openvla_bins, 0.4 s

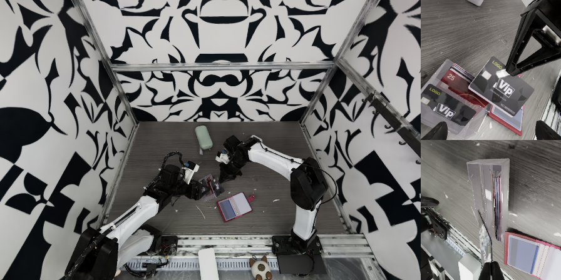R 51 191 837, -50 71 49, 79 13 60, 1. L -38 212 813, 78 8 63, 62 10 -78, 82. Camera 896, 0 -62 -78

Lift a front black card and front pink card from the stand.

132 135 122 121 114 138 0 132 135 118 174 135 162 255
